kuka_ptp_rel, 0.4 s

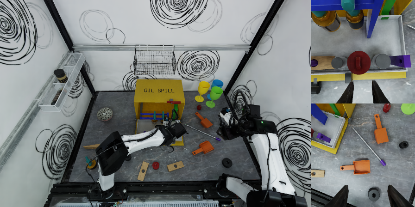R joints -13 64 68 -70 -15 -30, 244 -312 230, 43 16 -89, 35 -94 0, 63. L joints -59 106 78 -43 -26 -53, 276 -10 109, 52 -2 -85, -5 -100 0, 28. Camera -119 63 901, 64 -2 -77, -1 -100 1

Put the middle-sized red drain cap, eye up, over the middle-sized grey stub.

R: GRIP(63.7)
L: PTP_REL {A1 -8.59, A2 -7.75, A3 -12.57, A4 4.46, A5 -2.76, A6 -3.12}
L: GRIP(28.0)
